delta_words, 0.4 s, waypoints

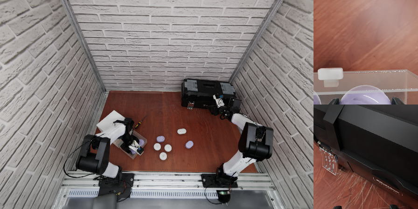R 421 738 587, -38 52 77, 90 1 44, 43. L -140 849 293, 24 94 -22, -61 -3 -79, 50. Camera 877, 1 78 63, 100 -2 0

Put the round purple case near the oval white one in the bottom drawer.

R left 1 down 1 tipaway 0 open 1 L up 1 tipaway 0 open 15
